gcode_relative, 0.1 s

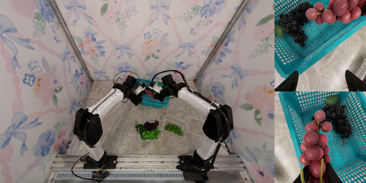R 420 -74 161, 37 41 -83, 82 -57 7, 28. L 391 73 170, 34 -39 -85, -77 -64 -2, 80. Camera -49 74 797, 63 0 -78, 0 -100 0

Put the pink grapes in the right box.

T1 G91 G1 X-3.7 Y-6.9 Z-0.6 A0.1 B0.5 C-3.3 S20.1
T2 G91 G1 X13.9 Y-1.0 Z0.6 A-0.1 B-0.1 C3.3 S80.3
